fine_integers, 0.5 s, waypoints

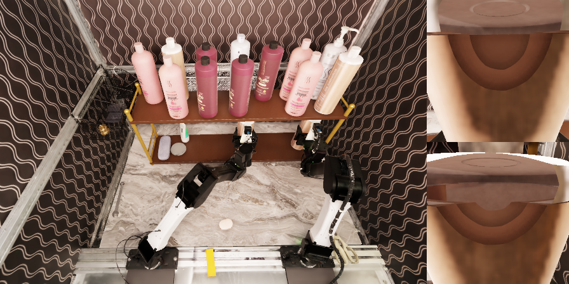R 537 -408 185, 99 -14 8, -14 -99 -1, 73. L 531 -98 183, 99 -8 9, -8 -100 -1, 73. Camera -122 51 907, 63 1 -78, -1 -100 -2
53722,-40846,18512,20661,-1502,22340,7302,53059,-9815,18300,20903,-991,22778,7303

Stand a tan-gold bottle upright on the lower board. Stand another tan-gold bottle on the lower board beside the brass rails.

58709,-41234,18186,20793,-1427,22253,3194,58128,-10414,18043,21028,-1333,22507,3271
